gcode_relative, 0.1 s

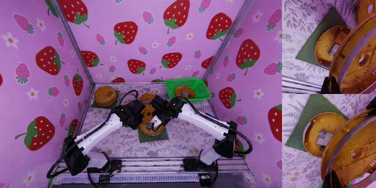R 229 -33 198, 24 18 -95, 71 64 30, 3. L 224 83 178, 29 -29 -91, 69 -59 42, 4. Camera -118 77 874, 64 -1 -77, -1 -100 0

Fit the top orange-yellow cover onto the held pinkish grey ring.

T1 G91 G1 X-0.1 Y0.1 Z-1.6 A0.0 B0.0 C0.0 S0.6
T2 G91 G1 X-0.3 Y-0.2 Z-0.1 A0.0 B0.0 C0.0 S0.0
